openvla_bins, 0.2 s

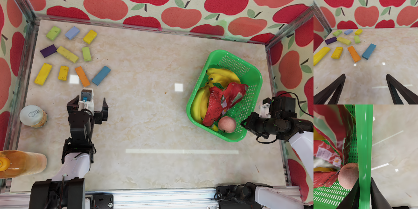R 365 83 856, -25 5 97, 84 50 19, 18. L -247 -19 781, -4 -73 68, 98 10 17, 89. Camera 849, 19 -26 -95

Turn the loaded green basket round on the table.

103 131 122 122 136 155 0 128 128 128 128 128 128 255
